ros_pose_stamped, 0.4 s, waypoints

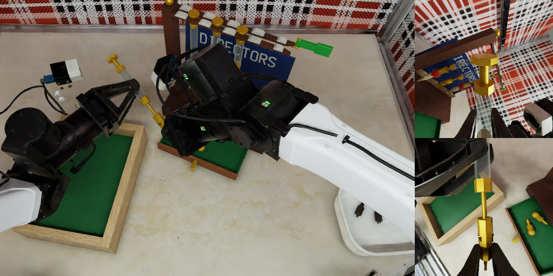R 296 42 217, 29 57 -77, 65 -71 -28, 13. L 369 112 244, 68 -73 8, -29 -17 94, 14. Camera -6 0 755, 47 -4 -88, -2 -100 3
right_pose: {position: {x: 0.2958, y: 0.0420, z: 0.2172}, orientation: {x: -0.891, y: -0.300, z: -0.244, w: 0.238}}
right_gripper: {position: 0.0126}
left_pose: {position: {x: 0.3692, y: 0.1122, z: 0.2443}, orientation: {x: 0.663, y: 0.141, z: 0.382, w: 0.628}}
left_gripper: {position: 0.0138}

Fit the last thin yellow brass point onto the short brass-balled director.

right_pose: {position: {x: 0.3009, y: 0.0454, z: 0.2269}, orientation: {x: -0.839, y: -0.291, z: -0.196, w: 0.416}}
right_gripper: {position: 0.0073}
left_pose: {position: {x: 0.3625, y: 0.1075, z: 0.2500}, orientation: {x: 0.659, y: 0.126, z: 0.376, w: 0.640}}
left_gripper: {position: 0.0000}
